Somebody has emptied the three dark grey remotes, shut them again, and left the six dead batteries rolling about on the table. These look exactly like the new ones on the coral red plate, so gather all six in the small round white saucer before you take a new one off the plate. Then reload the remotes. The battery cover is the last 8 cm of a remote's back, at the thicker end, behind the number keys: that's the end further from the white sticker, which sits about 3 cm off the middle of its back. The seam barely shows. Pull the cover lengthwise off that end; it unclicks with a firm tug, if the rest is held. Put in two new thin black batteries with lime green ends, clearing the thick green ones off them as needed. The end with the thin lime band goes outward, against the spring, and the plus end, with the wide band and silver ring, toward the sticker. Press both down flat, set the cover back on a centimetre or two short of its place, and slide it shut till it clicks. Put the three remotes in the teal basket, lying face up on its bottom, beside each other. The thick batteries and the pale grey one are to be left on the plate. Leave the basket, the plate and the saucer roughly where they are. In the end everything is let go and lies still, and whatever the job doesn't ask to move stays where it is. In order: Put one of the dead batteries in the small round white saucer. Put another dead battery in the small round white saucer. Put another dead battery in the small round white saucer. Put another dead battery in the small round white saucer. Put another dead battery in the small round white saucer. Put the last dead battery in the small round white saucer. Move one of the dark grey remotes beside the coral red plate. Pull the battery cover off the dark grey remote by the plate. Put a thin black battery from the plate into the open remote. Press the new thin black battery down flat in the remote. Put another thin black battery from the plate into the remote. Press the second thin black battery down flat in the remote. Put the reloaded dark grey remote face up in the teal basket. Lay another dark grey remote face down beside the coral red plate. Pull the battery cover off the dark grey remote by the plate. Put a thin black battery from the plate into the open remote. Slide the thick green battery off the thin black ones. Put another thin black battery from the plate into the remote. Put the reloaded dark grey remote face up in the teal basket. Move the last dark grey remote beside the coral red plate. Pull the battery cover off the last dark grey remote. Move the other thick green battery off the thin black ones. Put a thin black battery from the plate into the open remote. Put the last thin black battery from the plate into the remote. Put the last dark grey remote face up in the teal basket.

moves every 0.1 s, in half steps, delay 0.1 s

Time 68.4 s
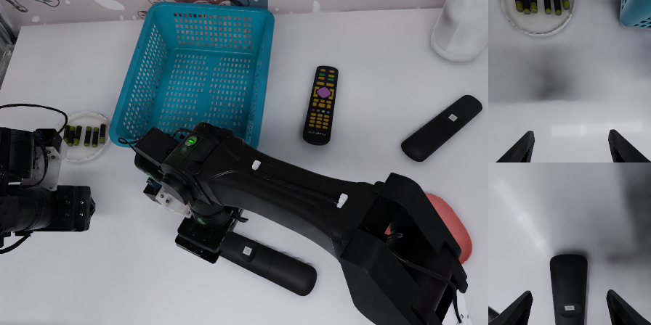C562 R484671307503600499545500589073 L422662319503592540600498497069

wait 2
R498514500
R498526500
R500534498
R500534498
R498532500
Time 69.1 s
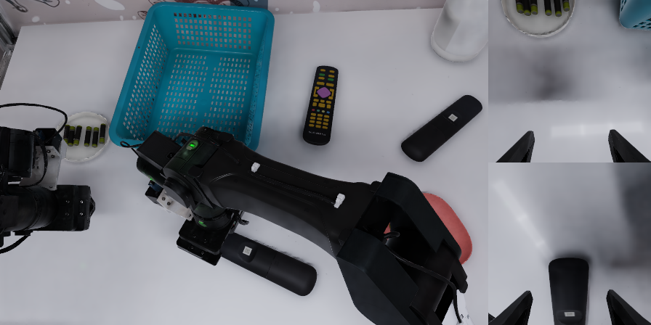C562 R484674307503600499545500589073 L422662319503592540600498497069

R496528502
R498530500
R500532500
R502536498
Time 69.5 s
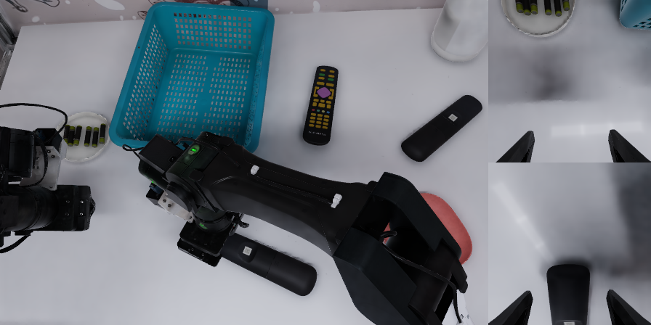C562 R484676307502600500545500589073 L422662319503592539600498497069

R502532498
R502528498
R502522498
R502520498
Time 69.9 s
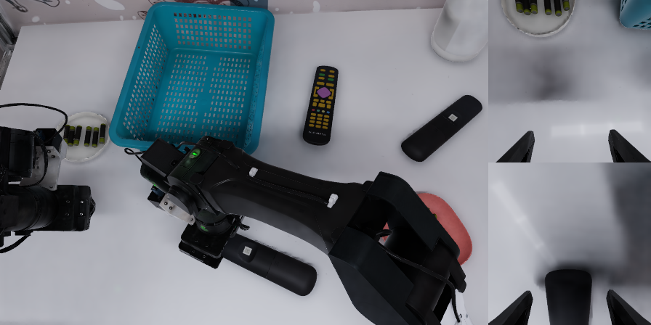C562 R484678307502600500545500589073 L422662319503592539600498497069

R504520496
R504520496
R504516496
R502510498
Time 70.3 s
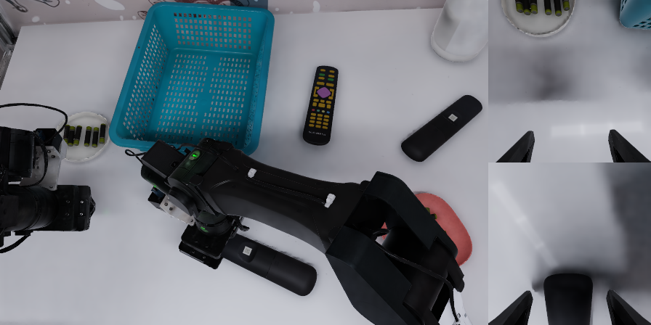C562 R484680307502600499545500589073 L422662319503592539600498497069

hold
hold
hold
R500498500500500500460
